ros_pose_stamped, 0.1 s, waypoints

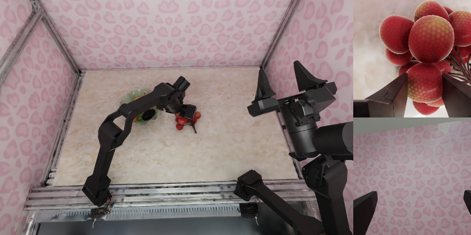R 157 -263 570, 90 23 38, 25 -97 0, 86. L 366 -41 80, 22 -24 -95, -43 -90 13, 25. Camera -170 -14 901, 53 -1 -85, -3 -100 0
right_pose: {position: {x: 0.1569, y: -0.2626, z: 0.5696}, orientation: {x: -0.553, y: -0.071, z: -0.824, w: 0.103}}
right_gripper: {position: 0.0860}
left_pose: {position: {x: 0.3661, y: -0.0415, z: 0.0803}, orientation: {x: 0.964, y: -0.208, z: 0.135, w: 0.095}}
left_gripper: {position: 0.0248}

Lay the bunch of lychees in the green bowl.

right_pose: {position: {x: 0.1570, y: -0.2633, z: 0.5698}, orientation: {x: -0.553, y: -0.070, z: -0.824, w: 0.106}}
left_pose: {position: {x: 0.3666, y: -0.0370, z: 0.0906}, orientation: {x: 0.965, y: -0.205, z: 0.133, w: 0.091}}
left_gripper: {position: 0.0167}
